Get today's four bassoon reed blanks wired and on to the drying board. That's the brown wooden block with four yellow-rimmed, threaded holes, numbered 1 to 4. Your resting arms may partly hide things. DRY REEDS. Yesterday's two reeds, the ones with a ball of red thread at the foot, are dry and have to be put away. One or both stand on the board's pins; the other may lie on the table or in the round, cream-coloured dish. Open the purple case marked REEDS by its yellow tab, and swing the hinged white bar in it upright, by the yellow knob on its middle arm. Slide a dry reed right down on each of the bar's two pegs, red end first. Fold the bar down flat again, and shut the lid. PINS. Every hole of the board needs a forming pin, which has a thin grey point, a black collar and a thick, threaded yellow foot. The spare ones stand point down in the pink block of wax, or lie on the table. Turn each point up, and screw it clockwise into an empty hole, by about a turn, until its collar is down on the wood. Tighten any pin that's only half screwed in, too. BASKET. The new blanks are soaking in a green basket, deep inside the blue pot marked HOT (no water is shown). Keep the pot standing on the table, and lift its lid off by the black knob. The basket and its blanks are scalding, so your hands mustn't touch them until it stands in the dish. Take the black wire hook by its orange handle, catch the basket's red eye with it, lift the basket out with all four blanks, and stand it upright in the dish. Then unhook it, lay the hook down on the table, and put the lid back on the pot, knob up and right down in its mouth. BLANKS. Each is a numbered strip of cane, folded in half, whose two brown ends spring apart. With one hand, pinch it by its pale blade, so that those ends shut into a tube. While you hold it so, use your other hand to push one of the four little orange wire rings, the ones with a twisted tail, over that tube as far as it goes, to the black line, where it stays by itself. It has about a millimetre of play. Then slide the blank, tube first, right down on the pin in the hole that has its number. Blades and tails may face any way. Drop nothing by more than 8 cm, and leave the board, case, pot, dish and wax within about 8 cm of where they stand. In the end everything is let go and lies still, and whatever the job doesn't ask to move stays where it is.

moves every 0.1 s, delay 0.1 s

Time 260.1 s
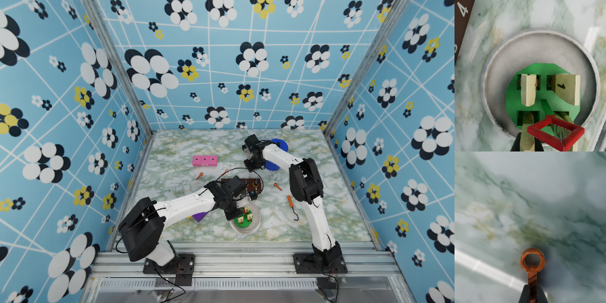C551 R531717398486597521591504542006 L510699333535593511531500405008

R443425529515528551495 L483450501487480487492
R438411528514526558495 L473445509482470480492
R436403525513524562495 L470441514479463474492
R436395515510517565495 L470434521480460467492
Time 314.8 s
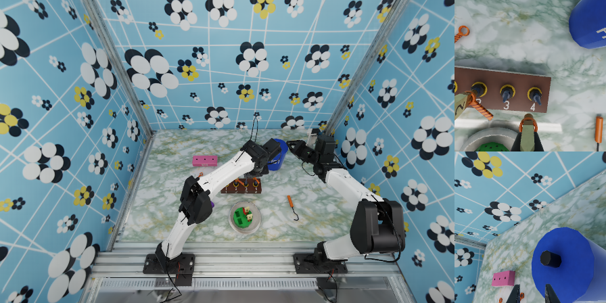C551 R573665398461539583572569501021 L529682369506594534599491509008

R549556469485503442500 L473497510506496511492
R540559464481499449500 L473495510506496511492
R534560461479497455500 L473495510506496511492
R522548467482496467500 L473495510506496511492
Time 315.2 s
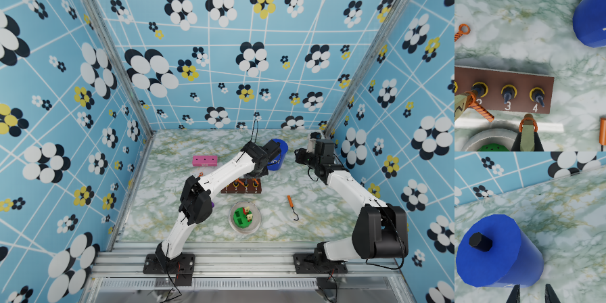C551 R584676393488559580596526496021 L528683369505594534599492509008

R515536473486497477500 L475495509505496510492
R511522481491499485500 L479496507504497508492
R509516485494500490500 L483496506504498506492
R508513487495501493500 L488496505503498504492
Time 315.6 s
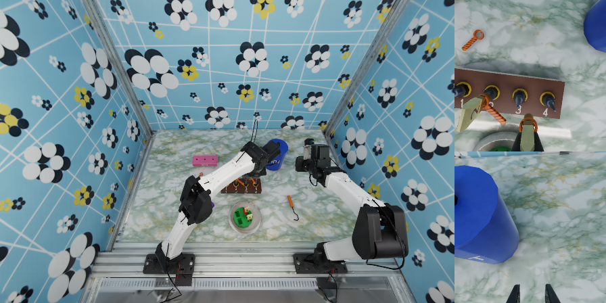C551 R587684388497568573600506499021 L525683369498593536599498510008

R508512488495502495500 L493494504503499501492
R507511489495502496500 L499493502
R507511489495502497500 L501494501
R506509490496502497500 L502497501
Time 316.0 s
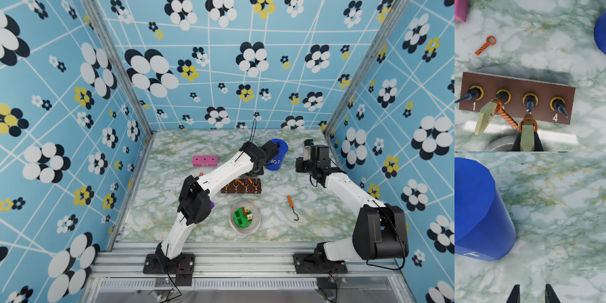C551 R588685387498569572600503500021 L522682370495592538599501511008

R504506494497501498500 L503501501
R503503497 L503502501
L503503500
L502502500
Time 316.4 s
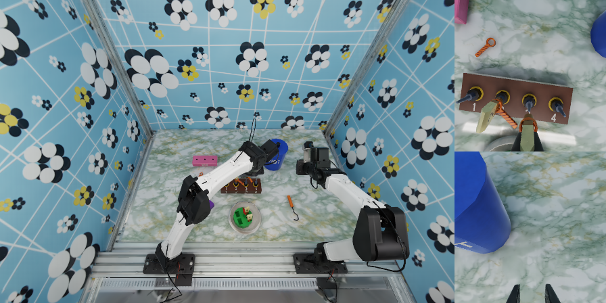C551 R589687385501571570600500499021 L522681371495592539599500511008

L501503500
L501503499
L501503499
L501502499
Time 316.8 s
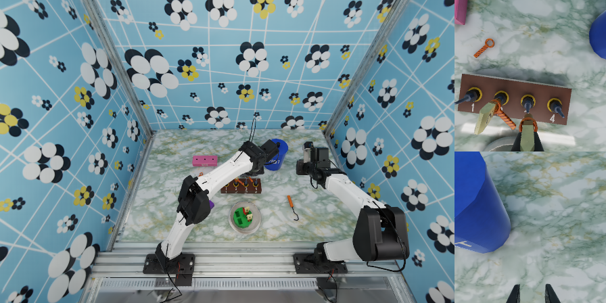C551 R589687384501571570600500499021 L522681371496592539599500511008

L500502499
L500502499
L500502499
L500502499
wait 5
L500502501
L500503503501499501492
L500505503
L500505502
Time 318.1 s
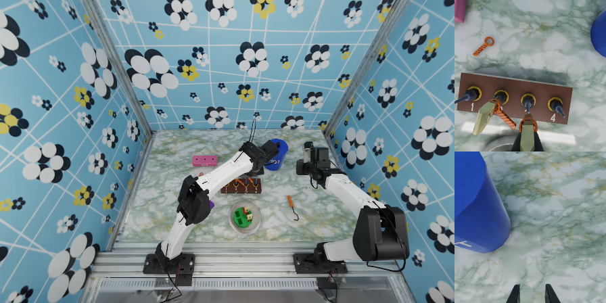C551 R589687384501571570600500499021 L522682371496592539599500511008

L500507502
L500507502
L500505502
L500504503
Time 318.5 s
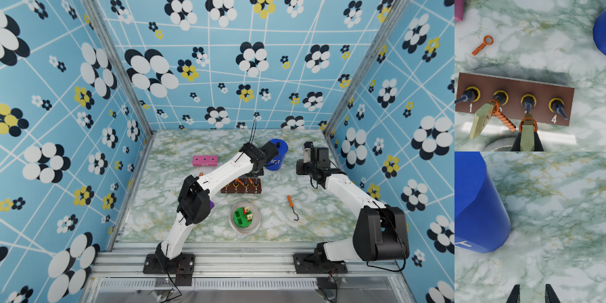C551 R589687384501571570600500499021 L522684371495592538599500511008

L500503502
L500502502
L500502502
L500502502
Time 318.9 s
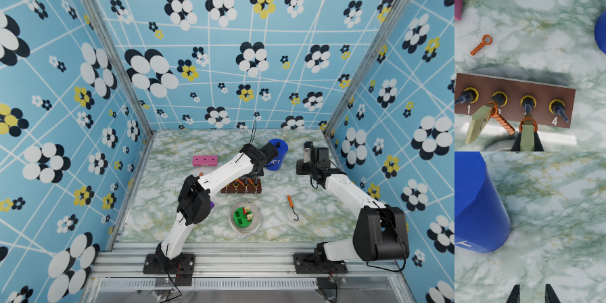C551 R589687384501571570600500499021 L522685371495592538599501511008

L500502501
hold
L500502501
L500501501
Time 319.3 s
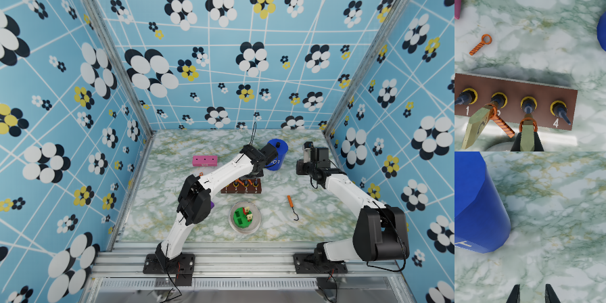C551 R589687384501571570600500499021 L522687371495592538599501512008

L500502501
L500502500
L500503500
L500503500
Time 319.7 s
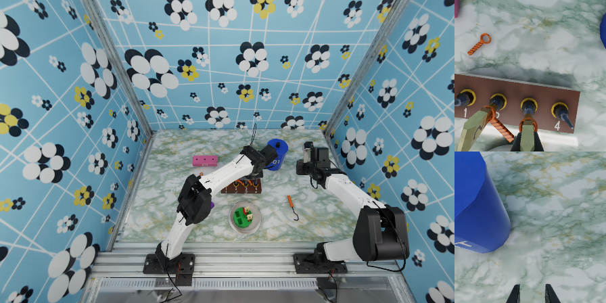C551 R589687384501571570600500499021 L522689371494592538599501512008

L500502500
L500502500
L500501500
L500501500
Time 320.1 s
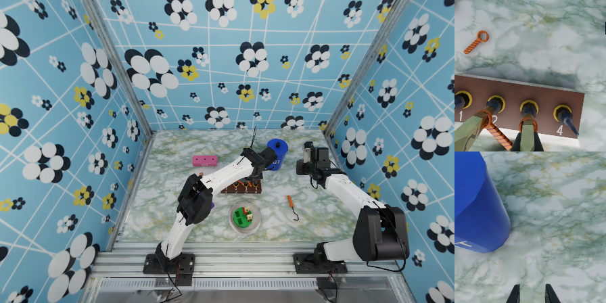C551 R589687384501571570600500499021 L522692371494592538599502512008

L500501500
L500503500
L500504500
L500505500
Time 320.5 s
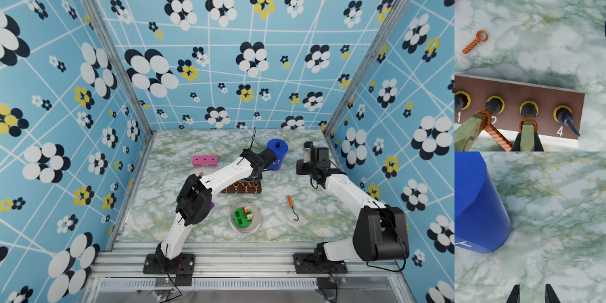C551 R589687385501571570600500499021 L522692371495592539599501512008

L500507500
L500500500
hold
hold
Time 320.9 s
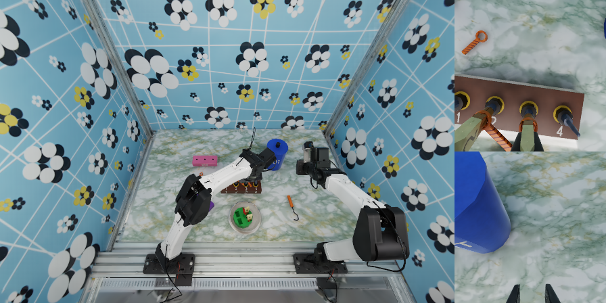C551 R589687385501571570600500499021 L522692371495592539599500512008

hold
L500500500500500500517
L500500500500500500517
L500500500500500500514
hold
